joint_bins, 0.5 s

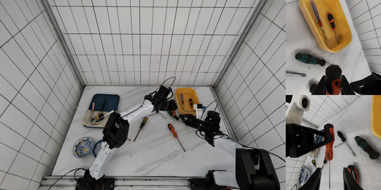R joints -1 78 28 24 -44 36, 346 -191 143, 65 69 -32, 24 -59 -77, 37. L joints -42 132 116 -30 20 -34, 414 -151 146, 25 -70 -67, -39 -70 60, 25. Camera -115 53 891, 65 0 -76, 0 -100 0

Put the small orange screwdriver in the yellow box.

128 129 129 128 128 128 106 128 127 126 131 127 127 0
